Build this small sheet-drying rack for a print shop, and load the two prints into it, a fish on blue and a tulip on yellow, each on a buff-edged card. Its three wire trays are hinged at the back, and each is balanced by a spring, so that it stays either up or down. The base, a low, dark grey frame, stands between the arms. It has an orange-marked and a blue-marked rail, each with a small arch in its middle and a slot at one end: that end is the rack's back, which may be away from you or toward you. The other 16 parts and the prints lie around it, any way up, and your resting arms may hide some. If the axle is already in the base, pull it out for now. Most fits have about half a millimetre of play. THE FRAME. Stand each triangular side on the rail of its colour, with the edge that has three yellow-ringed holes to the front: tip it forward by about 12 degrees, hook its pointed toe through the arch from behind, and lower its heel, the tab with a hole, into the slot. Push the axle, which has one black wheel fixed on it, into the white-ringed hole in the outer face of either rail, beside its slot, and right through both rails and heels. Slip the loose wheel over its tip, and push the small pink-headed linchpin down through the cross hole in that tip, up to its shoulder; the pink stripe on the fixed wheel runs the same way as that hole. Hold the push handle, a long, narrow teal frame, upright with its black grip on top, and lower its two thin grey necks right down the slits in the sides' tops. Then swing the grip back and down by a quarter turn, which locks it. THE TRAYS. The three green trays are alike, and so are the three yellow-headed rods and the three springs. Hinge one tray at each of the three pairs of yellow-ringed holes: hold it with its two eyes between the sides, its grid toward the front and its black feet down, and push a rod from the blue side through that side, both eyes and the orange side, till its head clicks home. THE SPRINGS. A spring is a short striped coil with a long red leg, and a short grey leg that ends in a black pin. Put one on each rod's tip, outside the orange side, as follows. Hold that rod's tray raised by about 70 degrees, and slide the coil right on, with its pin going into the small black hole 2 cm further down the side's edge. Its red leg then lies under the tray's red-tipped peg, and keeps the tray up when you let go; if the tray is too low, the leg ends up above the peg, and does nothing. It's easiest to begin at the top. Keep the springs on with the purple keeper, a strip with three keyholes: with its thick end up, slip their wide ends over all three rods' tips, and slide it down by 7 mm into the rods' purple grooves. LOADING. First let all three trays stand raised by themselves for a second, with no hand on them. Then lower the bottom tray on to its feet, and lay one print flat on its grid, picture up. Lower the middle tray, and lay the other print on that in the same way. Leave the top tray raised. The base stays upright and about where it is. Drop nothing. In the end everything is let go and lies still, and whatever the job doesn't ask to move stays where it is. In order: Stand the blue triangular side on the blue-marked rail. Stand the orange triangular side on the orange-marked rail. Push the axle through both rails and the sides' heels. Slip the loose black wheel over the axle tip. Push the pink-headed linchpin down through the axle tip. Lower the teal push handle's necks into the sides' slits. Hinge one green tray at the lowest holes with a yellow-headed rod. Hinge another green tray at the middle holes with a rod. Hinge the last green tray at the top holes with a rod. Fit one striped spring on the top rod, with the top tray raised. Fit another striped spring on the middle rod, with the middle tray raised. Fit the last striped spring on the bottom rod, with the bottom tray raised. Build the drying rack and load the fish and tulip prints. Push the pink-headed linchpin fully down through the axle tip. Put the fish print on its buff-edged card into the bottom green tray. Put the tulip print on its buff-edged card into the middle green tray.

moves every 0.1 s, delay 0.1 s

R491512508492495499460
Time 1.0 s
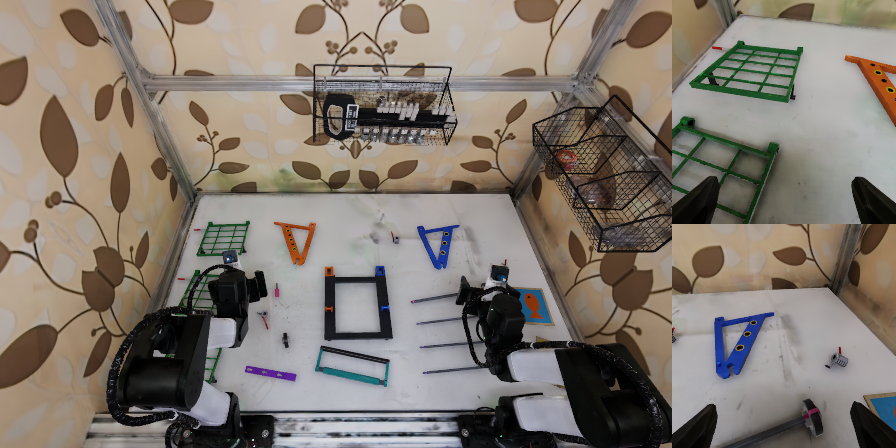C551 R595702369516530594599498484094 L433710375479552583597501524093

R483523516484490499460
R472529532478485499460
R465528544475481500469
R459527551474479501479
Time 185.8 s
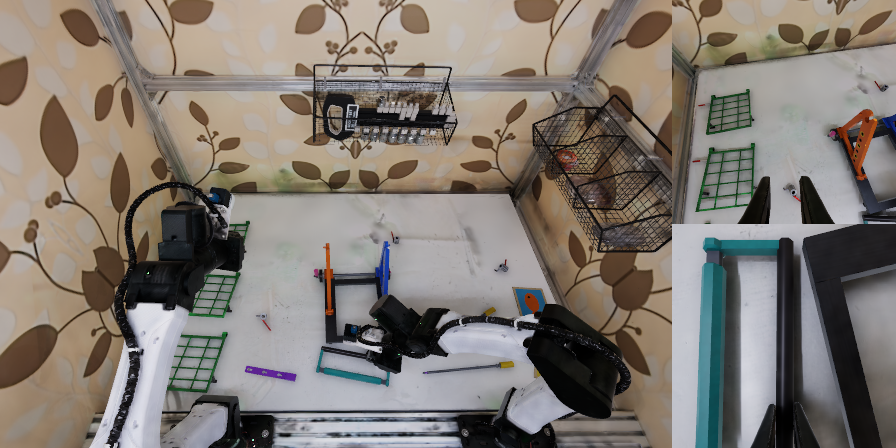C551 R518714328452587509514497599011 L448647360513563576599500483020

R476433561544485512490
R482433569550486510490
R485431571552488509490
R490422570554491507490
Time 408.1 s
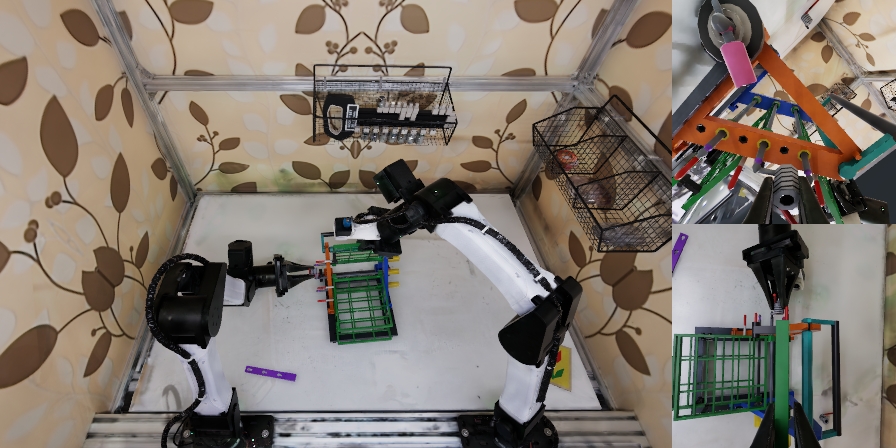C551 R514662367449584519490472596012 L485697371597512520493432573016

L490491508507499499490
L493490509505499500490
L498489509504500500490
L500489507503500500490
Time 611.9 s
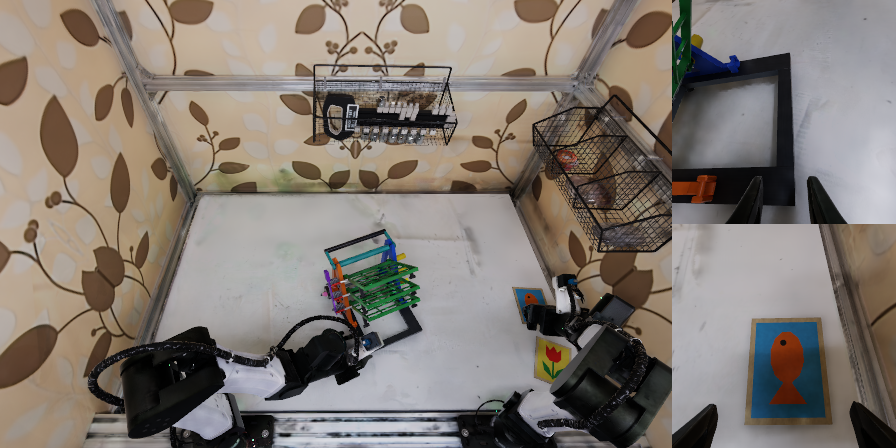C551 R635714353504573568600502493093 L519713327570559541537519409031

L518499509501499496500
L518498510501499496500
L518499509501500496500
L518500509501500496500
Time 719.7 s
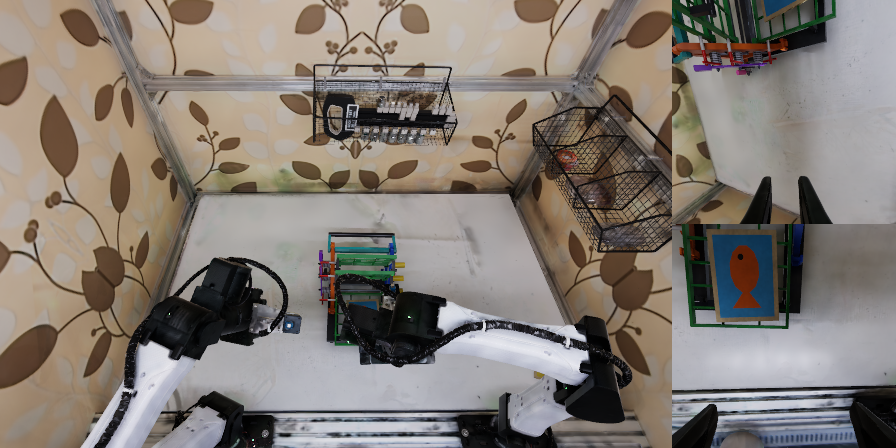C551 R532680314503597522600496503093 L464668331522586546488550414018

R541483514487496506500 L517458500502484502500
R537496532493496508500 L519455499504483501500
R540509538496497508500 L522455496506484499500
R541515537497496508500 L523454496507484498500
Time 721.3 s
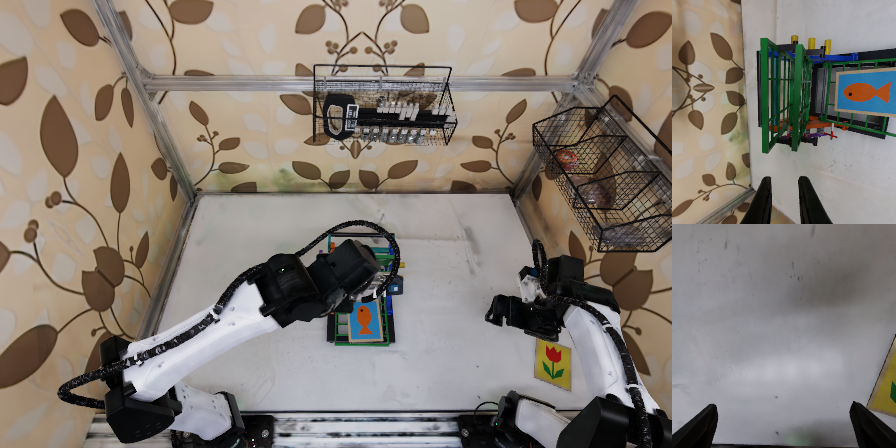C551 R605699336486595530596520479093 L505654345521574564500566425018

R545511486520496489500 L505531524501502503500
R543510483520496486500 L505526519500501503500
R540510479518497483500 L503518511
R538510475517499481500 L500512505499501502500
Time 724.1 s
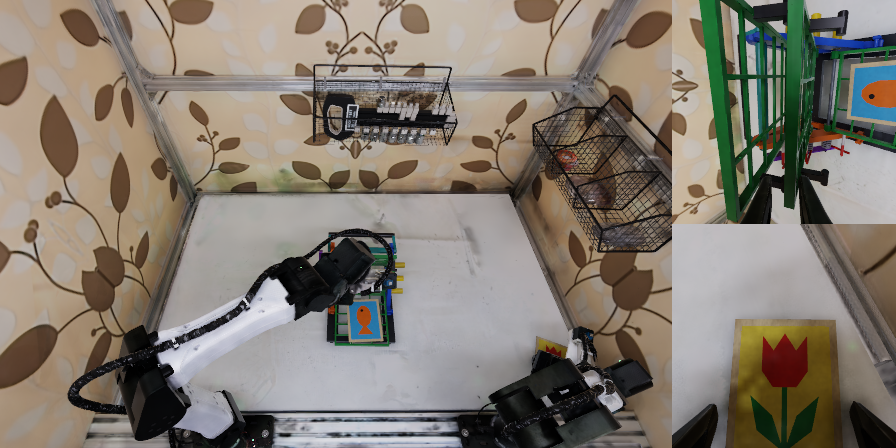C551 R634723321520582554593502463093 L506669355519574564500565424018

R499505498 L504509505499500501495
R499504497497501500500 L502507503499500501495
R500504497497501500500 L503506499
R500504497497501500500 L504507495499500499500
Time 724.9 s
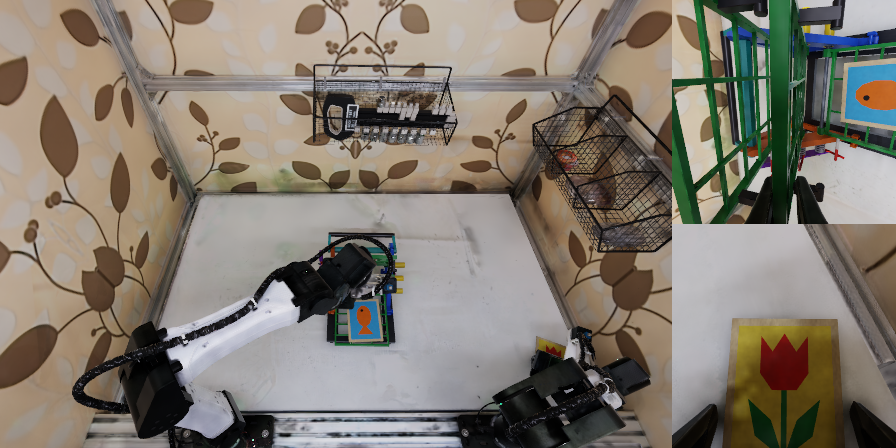C551 R634724321521583553593501462093 L506674353519576563500564423015

R499502499 L504506482500500494500
L505508482500500494500
L505509483500500494500
L505510484500500494500
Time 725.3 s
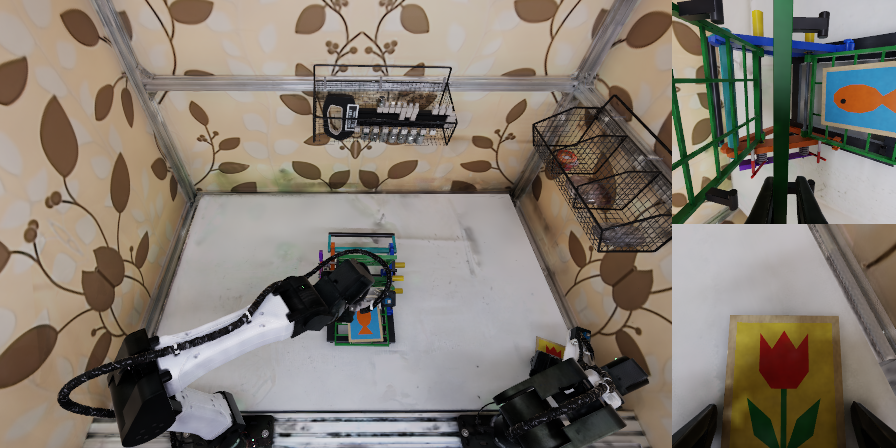C551 R634725321521583552592500462093 L506679347523576561501563422015

L505510485500501494500
L505511486500501494500
L506512487500501494500
L506512487500502494500
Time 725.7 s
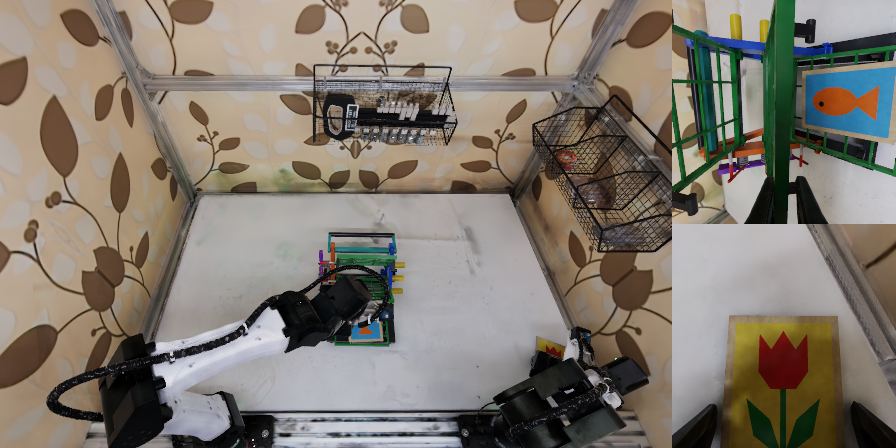C551 R634725321521583552592500462093 L506683343525575561501562422015

L507513488499502494500
L507513488499502494500
L508513489500502494500
L508514490500503494500
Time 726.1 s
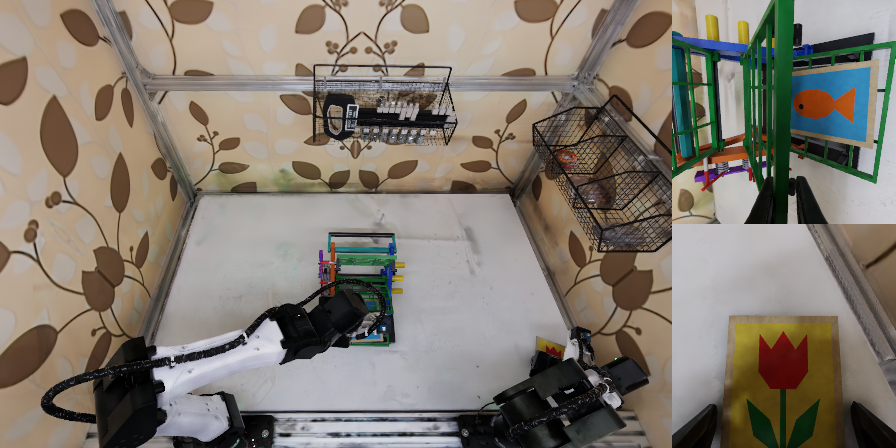C551 R634725321521583552592500462093 L506690339528576559500561421015

L508515491500503494500
L508514493500503494500
L508514494500503495500
L507513496499503495500
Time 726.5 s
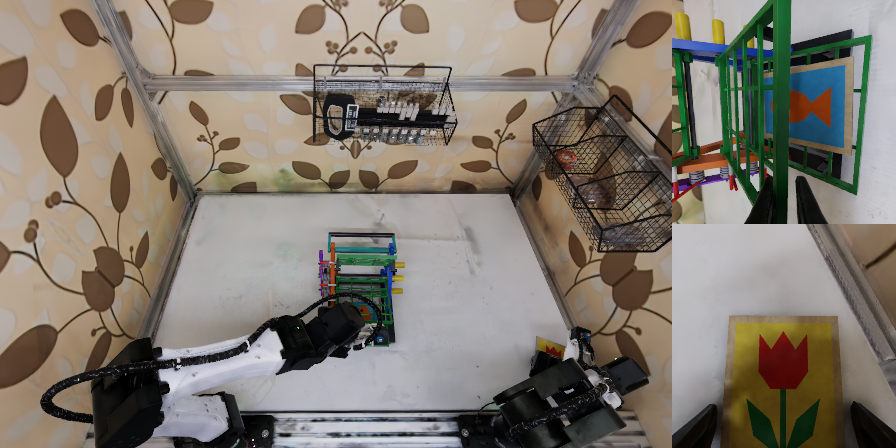C551 R634725321521583552592500462093 L506697337531576557500561420015

L506512497499503496500
L505512497499503497500
L503511497500502499500
L500512498499501501500
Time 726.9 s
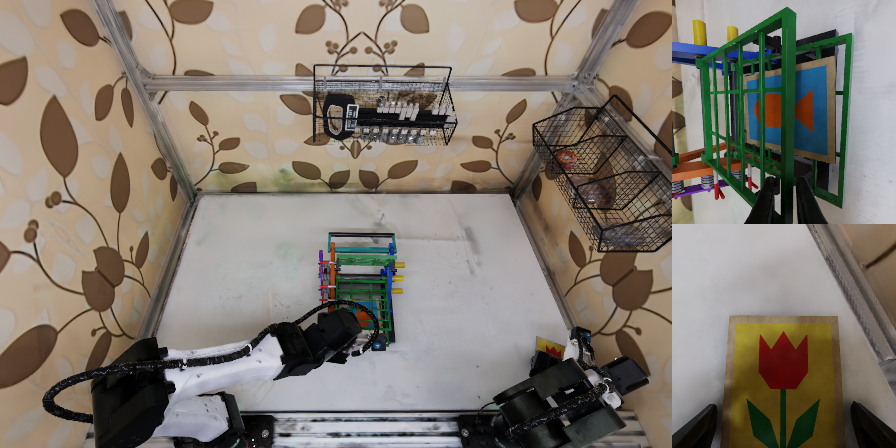C551 R634725321521583552592500462093 L506701335534576556499559420015

L501508499
L502505499
L502504500
L502503500
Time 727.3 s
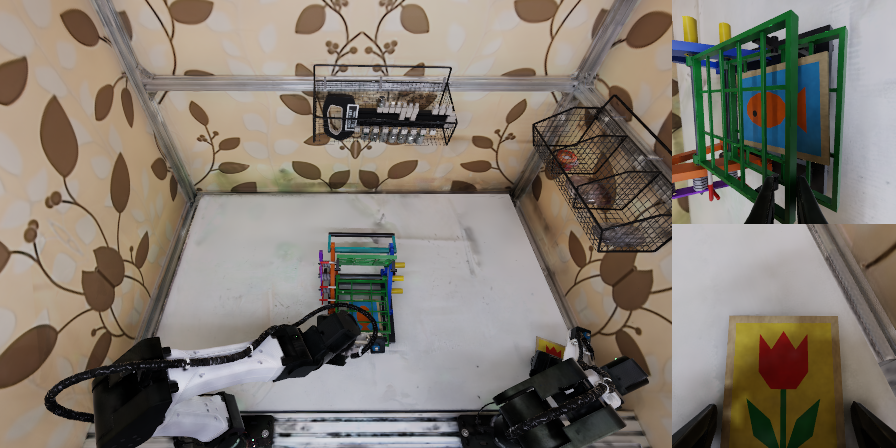C551 R634725321521583552592500462093 L506702335534576555499559419015

L502503500
L501504499
L501503499
hold
hold
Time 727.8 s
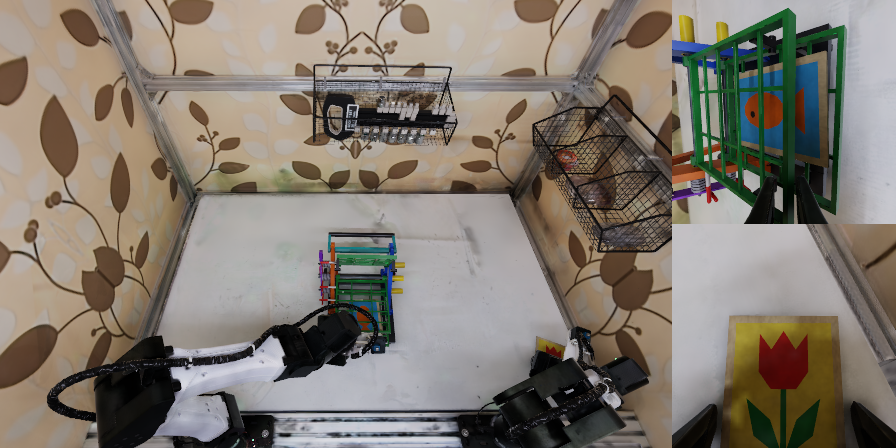C551 R634725321521583552592500462093 L506703335534576555499559419015

hold
R500500500500500500495
R500500499500500500495
R501499499500500500494
R501500499500500500494
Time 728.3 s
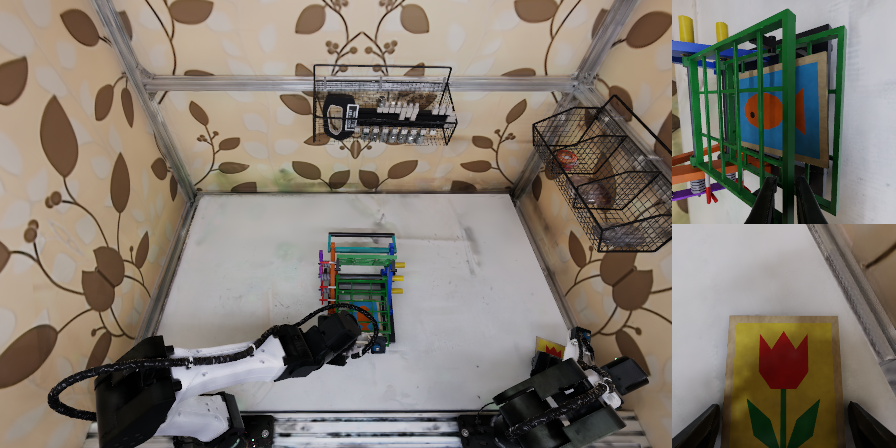C551 R634725321521583552592500462087 L506703335534576555499559419015

R501500500500500500494
R500500500500500500494
R501500500500500500494
R501500500500500500495
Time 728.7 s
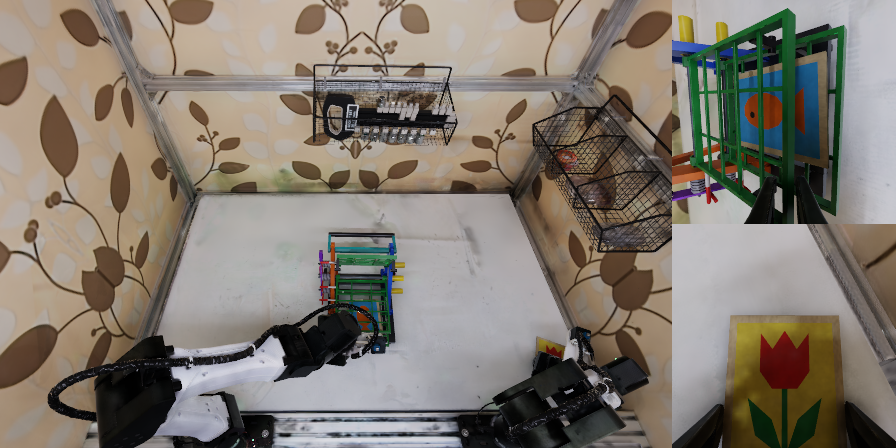C551 R634725321521583552592500462083 L506703335534576555499559419015

R497498498499501502495 L500500500500500500506
R493496496498501505507 L500500500500500500506
R493491498498502505500
R495486500498503504500
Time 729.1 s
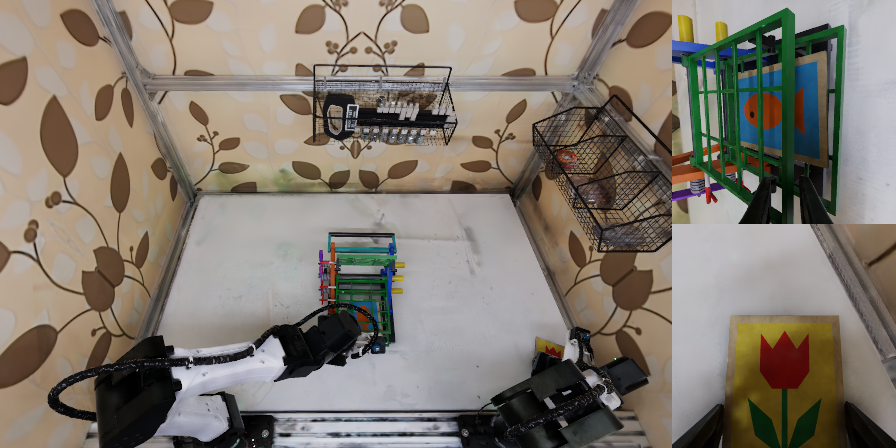C551 R633724320519584551592502462083 L506703335534576555499559419019

R498481504499503502500
R502477507499503499500
R506474510500503497500
R508472511500503496500
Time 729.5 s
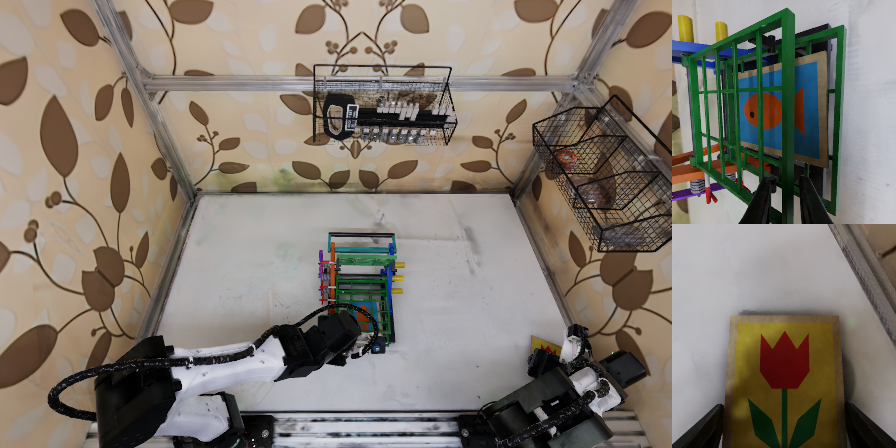C551 R629720321516586549592506461083 L506703335534576555499559419019

R508472512501502495500
R509472512501502494500
R510473513503500493500
R512474513503500492500
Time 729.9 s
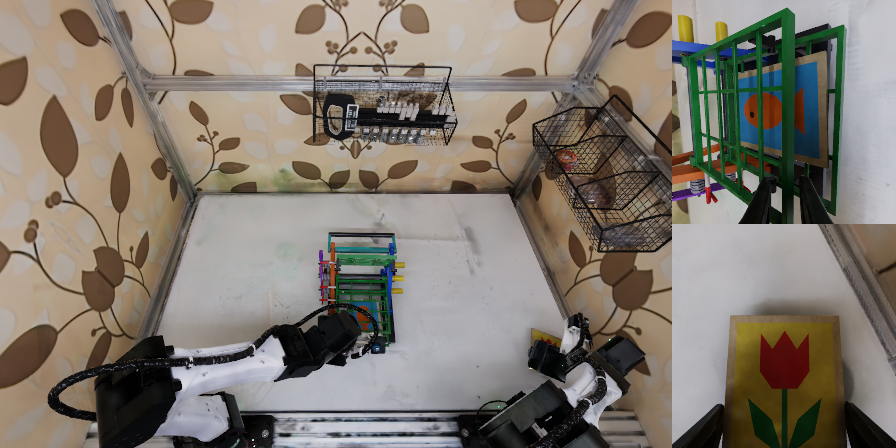C551 R628715324516586549592505461083 L506703335534576555499559419019

R513478511503500493500
R513482508503500493500
R513484506503501493500
R513485506503501494500
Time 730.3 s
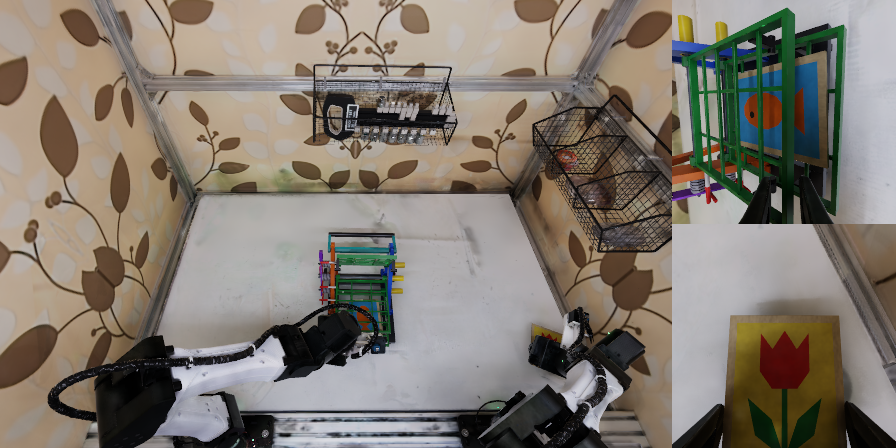C551 R628714325516586549592504462083 L506703335534576555499559419019

R513485506503501493500
R513485506503501493500
R512487506503501494500
R509490505503500495500
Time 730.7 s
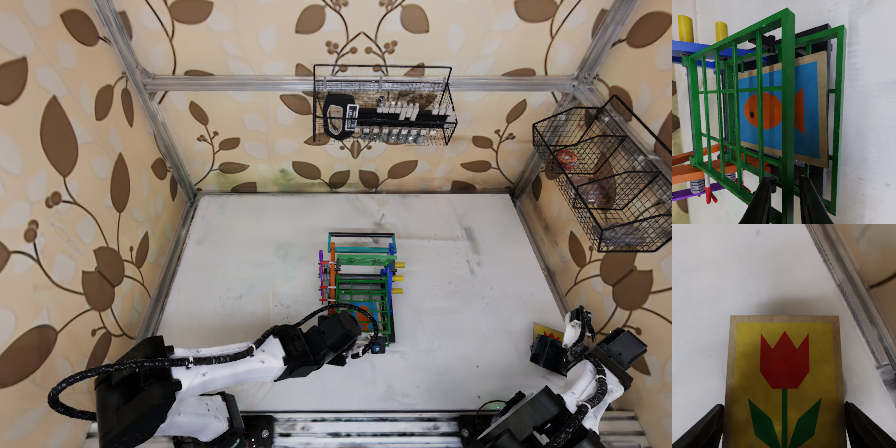C551 R630712326519585550592502461083 L506703335534576555499559419019

R506494504502500497500
R504497503
R502498502
hold
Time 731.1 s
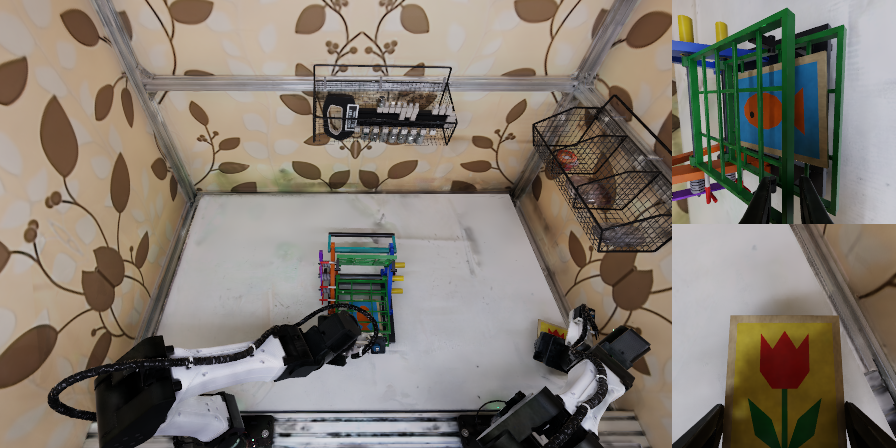C551 R631710327521583551592500461083 L506703335534576555499559419019

hold
hold
hold
R490501501498503507500 L492498491498500503500
R479501502495506513500 L483496482495499505500
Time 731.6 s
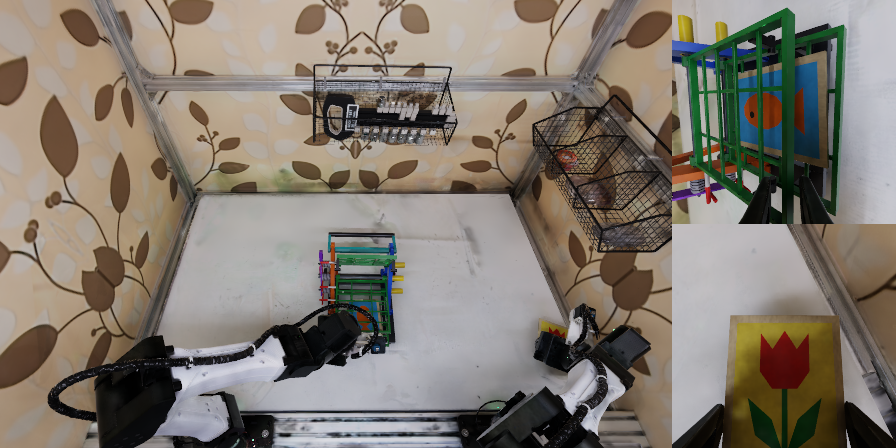C551 R631710327521583551592501461083 L506703335534577555498559419019

R465497507492506518500 L487485470489501499500
R456495508489506521500 L494473463485502491500
R448492506487505521500 L511472466475504479500
R446490502485505519500 L524474472468505470500
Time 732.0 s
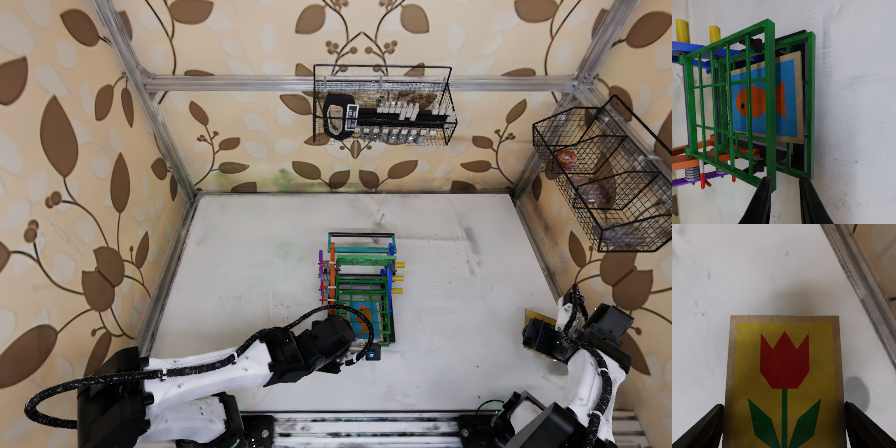C551 R620705334508588547592511463083 L505698326541579545499550413020

R444488495483504516500 L526476481465504468500
R445486490481504514500 L525474485466505467500
R447485482480504510500 L524465485469507466500
R449485477479505507500 L522459486471508465500
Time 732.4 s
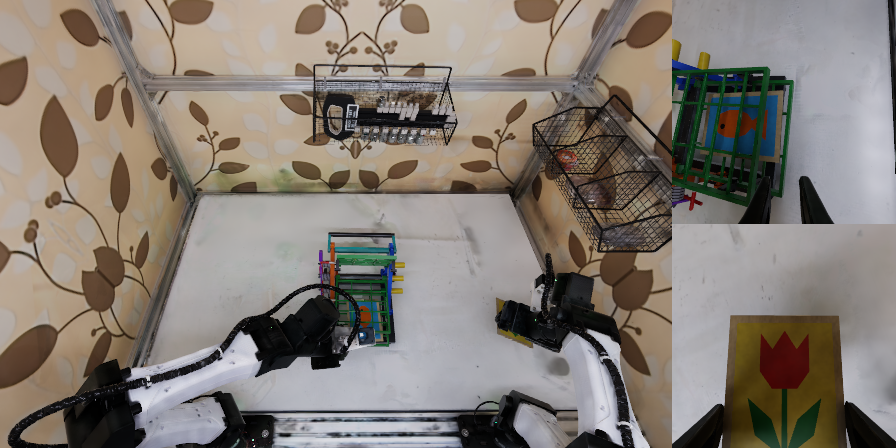C551 R601697337495593537593519467083 L509694324563575521511518402020

R453484469479505504500 L516453485473510465500
R457482465479505501500 L511449484474512465500
R464481460481505497500 L502450487478513467500
R468480457482505494500 L496453490482513469500
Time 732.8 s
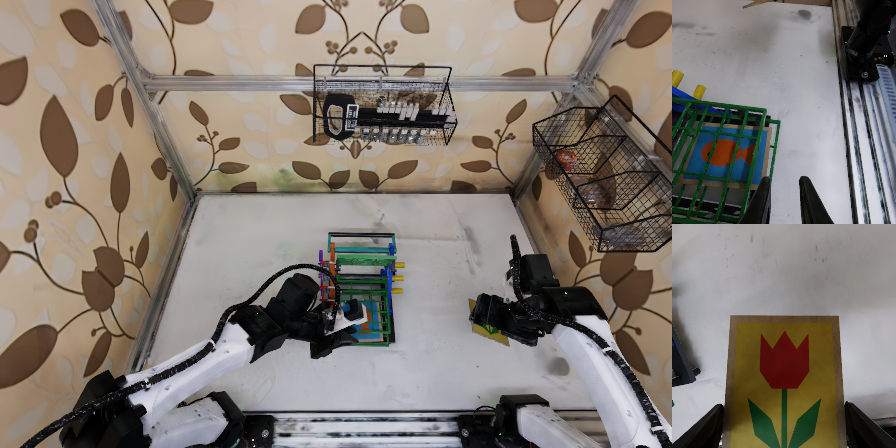C551 R583689332489596524594518471083 L511683324584554503509491401020

R476479455485505491500 L484469508491507478500
R483477455488505489500 L474485525498500486500
R483477467495503488500 L466503538504494496500
R481476479502500488500 L463516542507491504500
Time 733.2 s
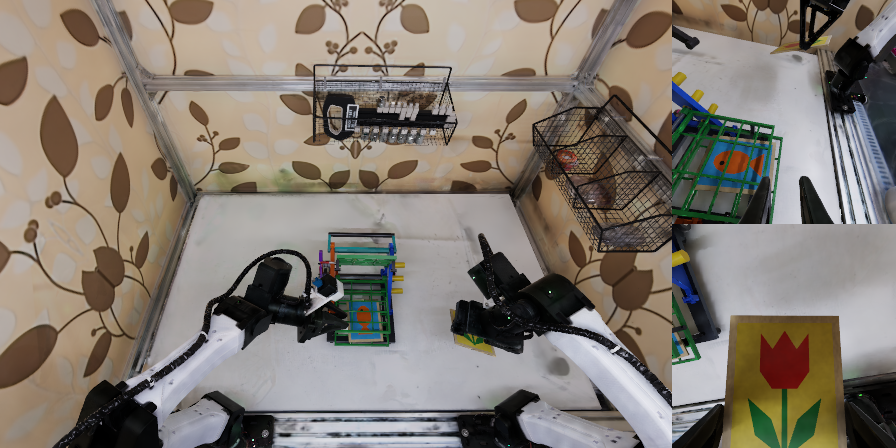C551 R568677320492598519597512477083 L501680336591542507515484402020

R471485506509498489500 L461520538508491507500
R462493530515497490500 L459519536508491508500
R458504541517498489500 L455518535508491509500
R454507544519497491500 L452519533508491510500
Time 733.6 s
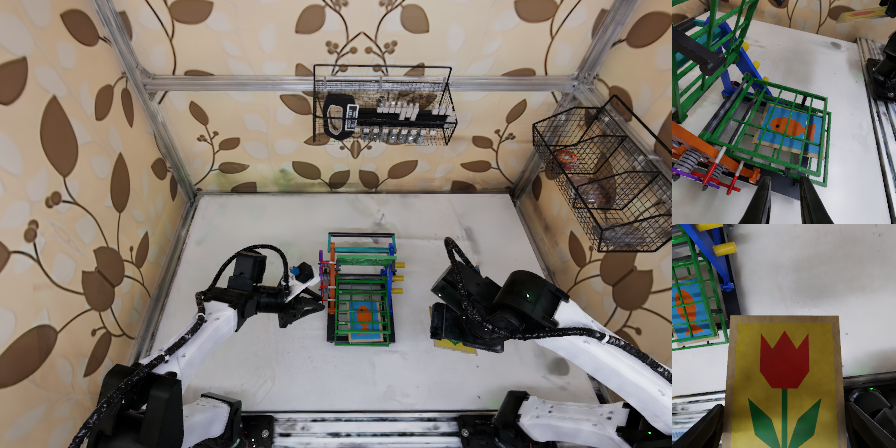C551 R555675325498596527599507485083 L488688347586547520528490405020

R452507539520497493500 L449519529506491510500
R452504536521498495500 L447520524505492510500
R449507531521498496500 L450518519503492509500
R448509527520499496500 L455516514502493508500
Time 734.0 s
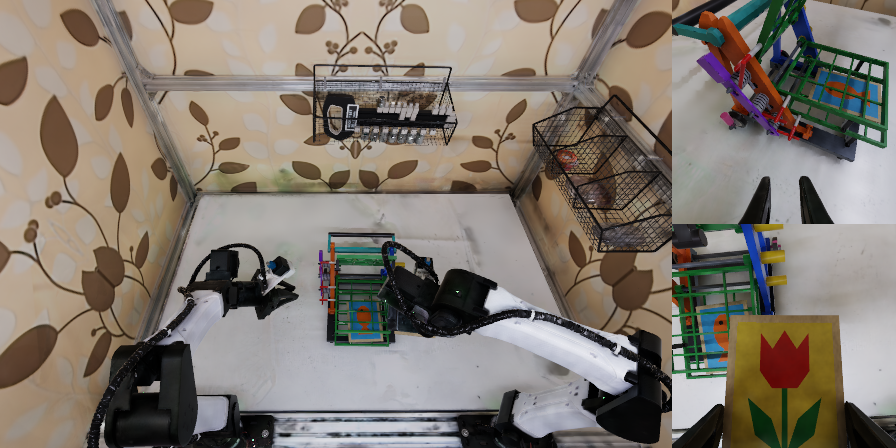C551 R534680334499590544600504494083 L469696357576555535543498410020

R447513521519498497500 L464511509500494506500
R446514517518497498500 L471508507499495504500
R460519519513497497500 L483502504499497502500
R473522523509498497500 L492499502
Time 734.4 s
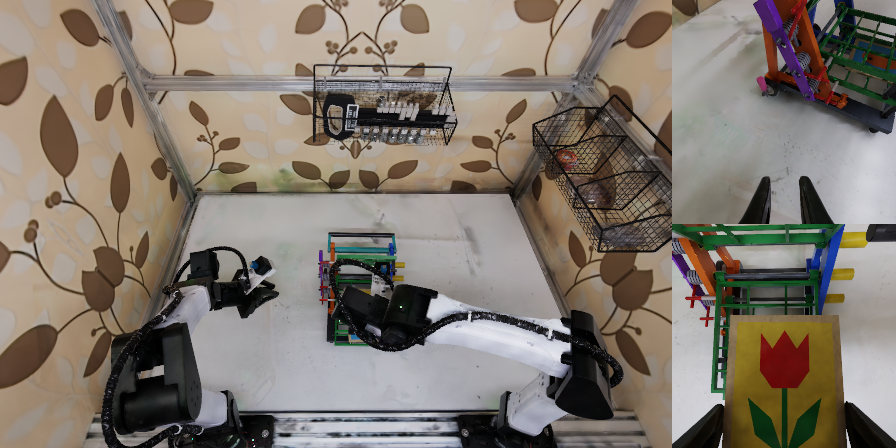C551 R518686336496585553600504501083 L460699359571558540549500413020

R492521524506501495500 L498496500
R504519523503502493500 L499496499
R510513518503502493500 L500496499
R512509513503501493500 L500497499
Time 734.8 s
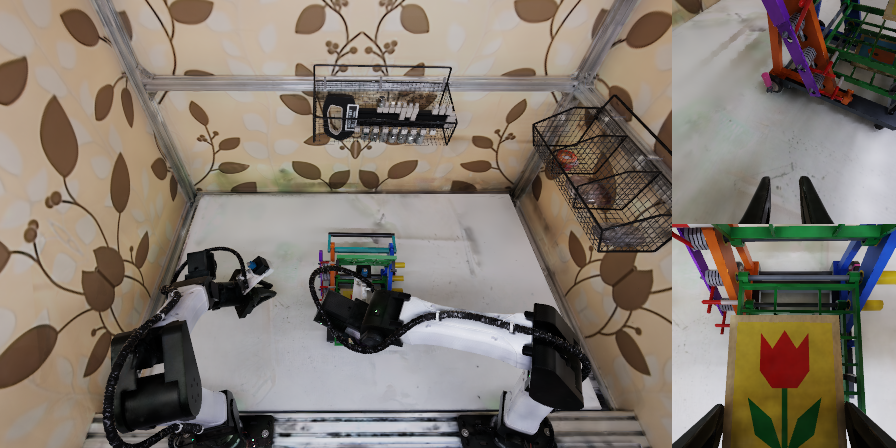C551 R513692340496584555600504500083 L460699359571558540549500413020

R511505508503501494500 L499497499
R512505506502501493500 L499497499
R513506506502501493500 L500498499
R513506505502501493500
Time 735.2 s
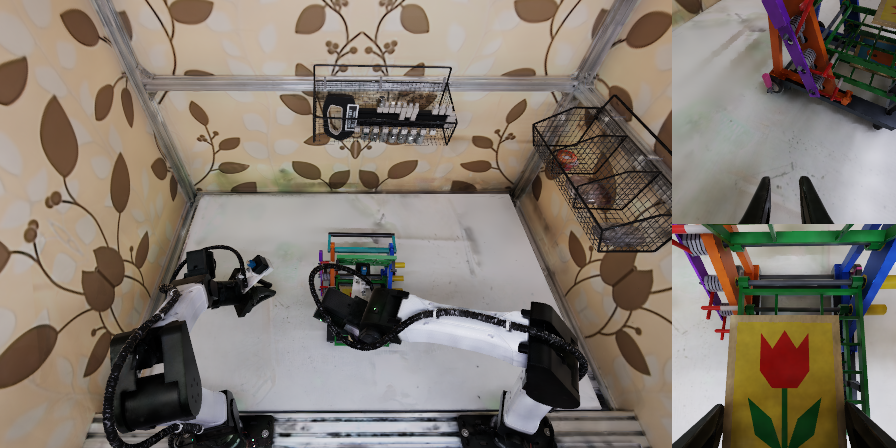C551 R513691341496583556600504501083 L460698359571558539549500413020

R513506505501501493500
R511506503501501494500
R508505501500500495500
R505503499500500497500
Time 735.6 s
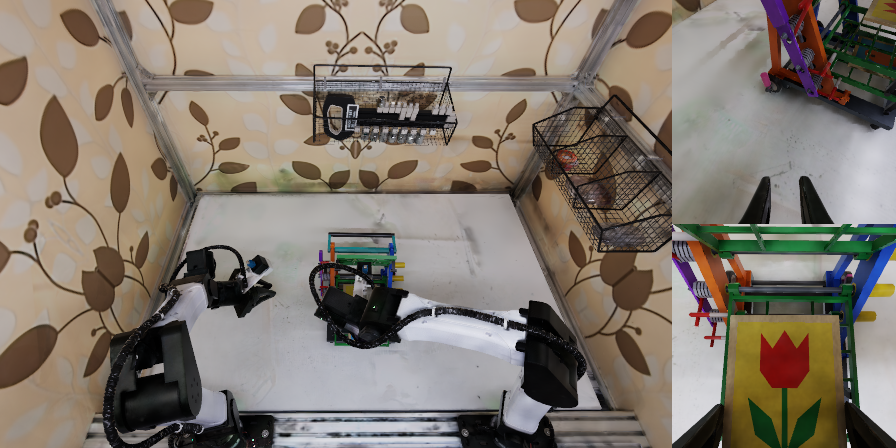C551 R515693343501582557600499500083 L460699359571558539548499413020

R502502498
R501501499
hold
hold
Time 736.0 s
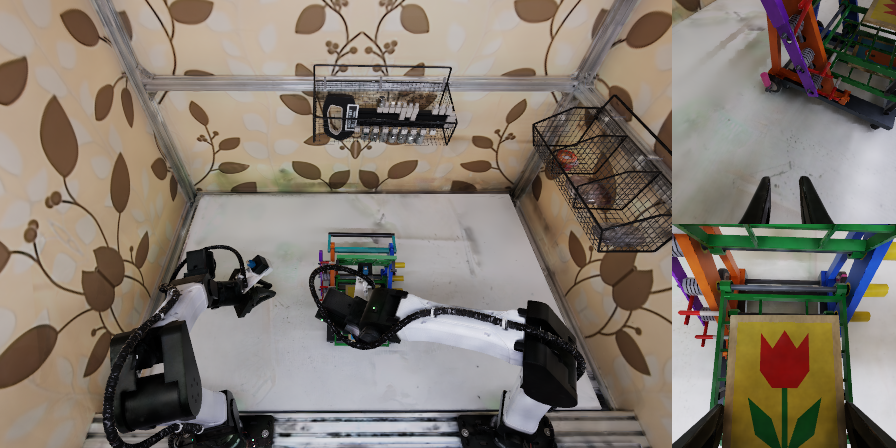C551 R516693343502582557600498500083 L460699359571558539548499413020

hold
R497501501500500502500
R495502503501500504500
R494505505502500504500
R493507507502500505500
R493508509502500505500
R495509510502500504500
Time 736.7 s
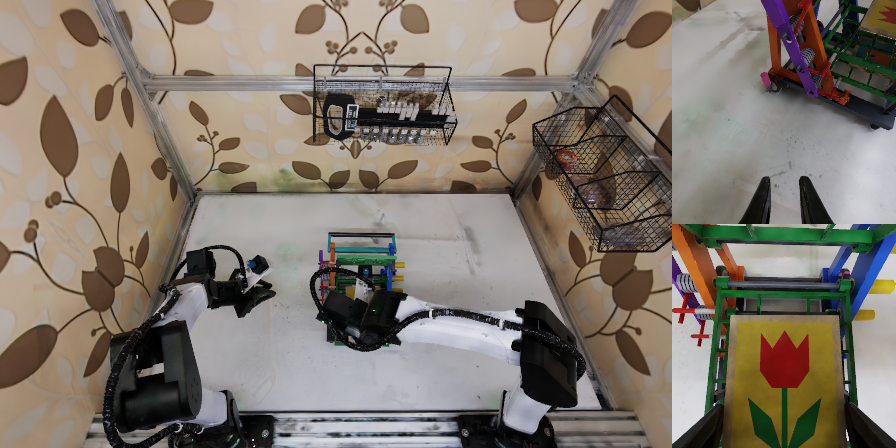C551 R516696343501582557600499500083 L460699359571558539548499413020

R495509509501500503500
R495509508
R495507508
R496506507
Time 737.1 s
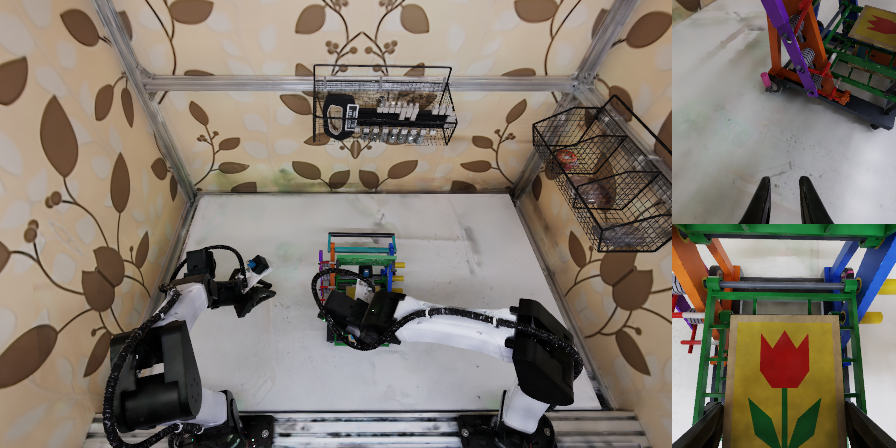C551 R517699345501582558600499499083 L460699359571558539548499413020

R496505505500500502500
R496504504
R495503503
R496501503
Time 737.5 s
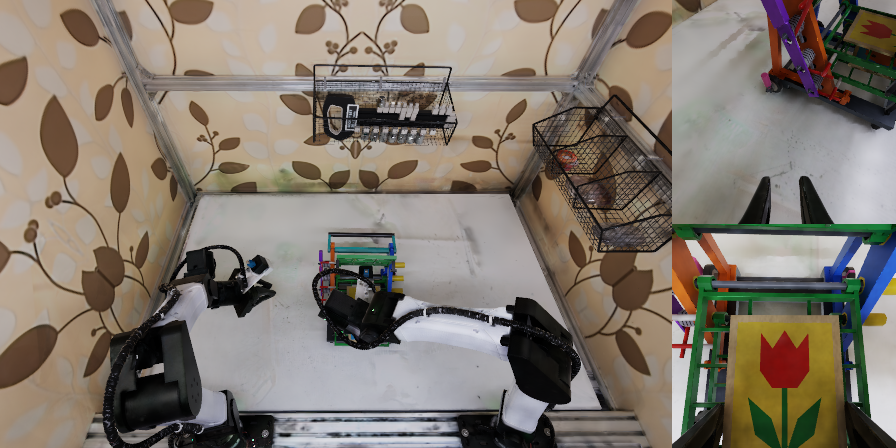C551 R517700346502582558600499499083 L460699359571558539549499413020

R496501502
R496501502
R496501502
R496501502
R497501501
R497501500
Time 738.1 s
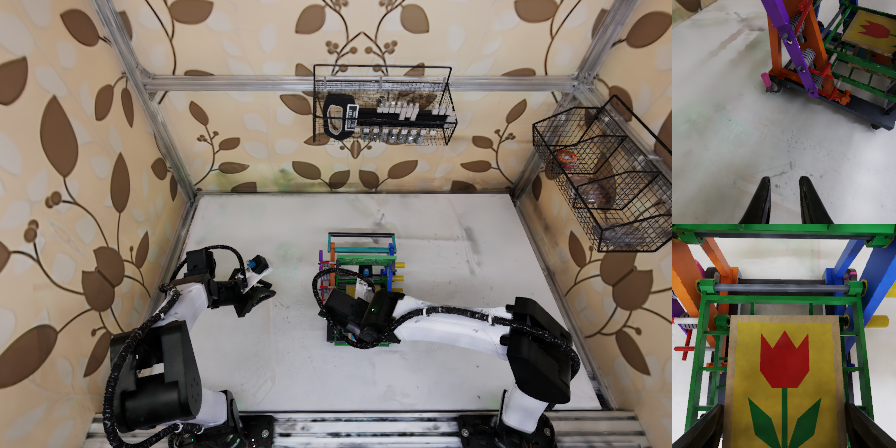C551 R516700347501581558600500499083 L460699359571558539549499413020

R498501499
R498501499
hold
hold
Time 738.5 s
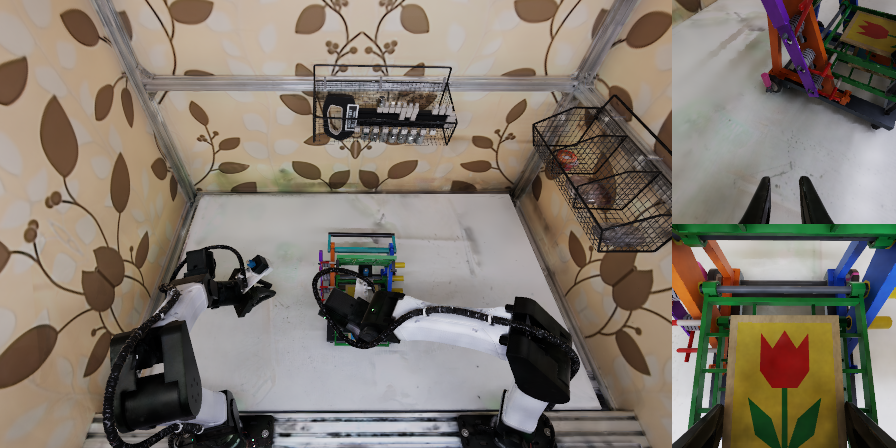C551 R516700347500581558600500499083 L460699359571558539549499413020

hold
hold
R500500499500500500514
R500500500500500500511
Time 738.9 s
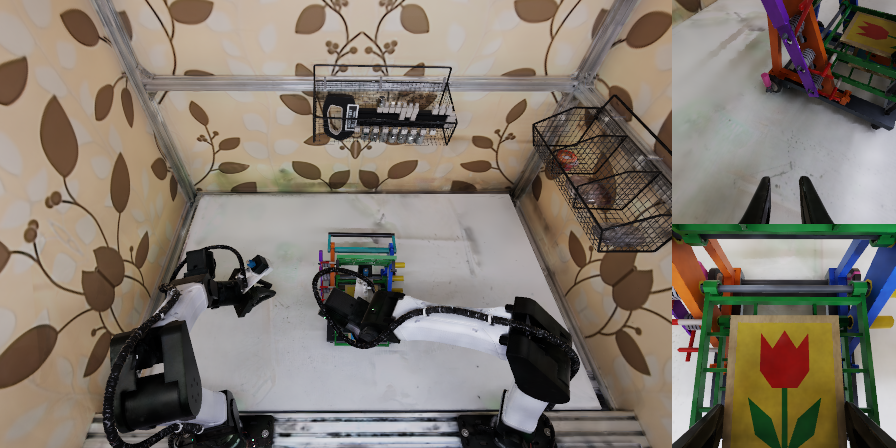C551 R516701347500581558600501499086 L460699359571558539549499413020

R501500500500500500507
hold
hold
hold
R500498501
R500498501
R500498501
R500498501
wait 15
R501497498
R502495495500500499500
R503492493
R504488491500501498500
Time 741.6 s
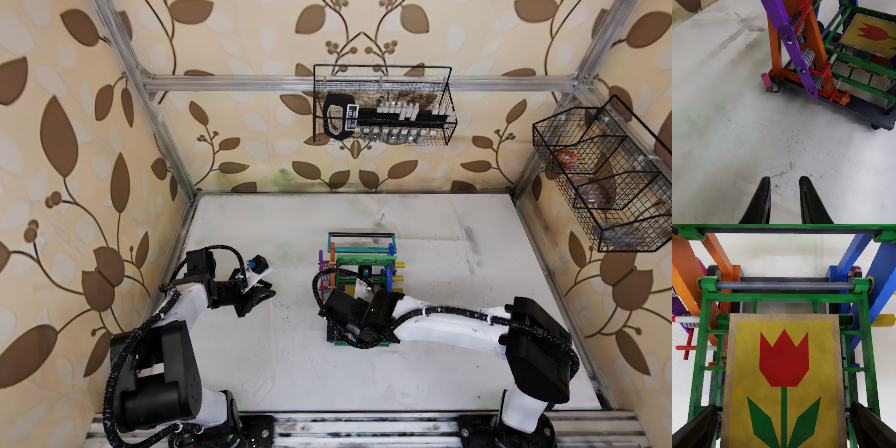C551 R516701346501582557600500500093 L460698359571558539548499413020

R504484488
R504480486500502499500
R502476480
R501474477
